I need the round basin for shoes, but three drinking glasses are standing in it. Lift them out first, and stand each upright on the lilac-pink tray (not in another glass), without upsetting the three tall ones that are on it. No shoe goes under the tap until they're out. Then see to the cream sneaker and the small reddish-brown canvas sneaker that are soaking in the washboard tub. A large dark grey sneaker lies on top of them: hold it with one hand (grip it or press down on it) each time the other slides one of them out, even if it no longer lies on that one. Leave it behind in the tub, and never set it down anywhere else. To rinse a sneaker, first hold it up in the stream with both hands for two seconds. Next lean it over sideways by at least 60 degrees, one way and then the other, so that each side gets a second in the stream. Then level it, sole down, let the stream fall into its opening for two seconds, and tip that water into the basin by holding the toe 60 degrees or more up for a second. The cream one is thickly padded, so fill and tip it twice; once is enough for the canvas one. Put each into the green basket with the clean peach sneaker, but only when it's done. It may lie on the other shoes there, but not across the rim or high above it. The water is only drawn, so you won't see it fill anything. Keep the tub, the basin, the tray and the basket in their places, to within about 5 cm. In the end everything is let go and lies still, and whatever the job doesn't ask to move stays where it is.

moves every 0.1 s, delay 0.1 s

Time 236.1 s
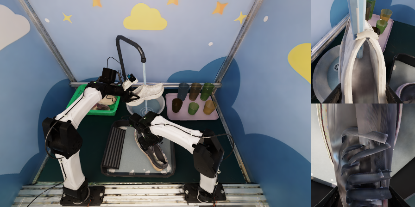C550 R496674320506600501585495553069 L473637382577554534542497409059

R500514501
R500515500
R500513500
R500510500
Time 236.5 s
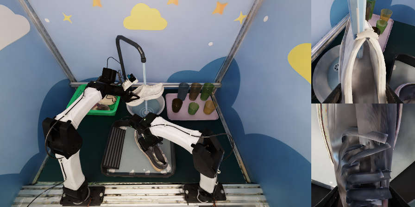C550 R496676320505600501585495553069 L473637382577554534542497409059

R500508500
R500508500
R500508500
R501508500
R501508499
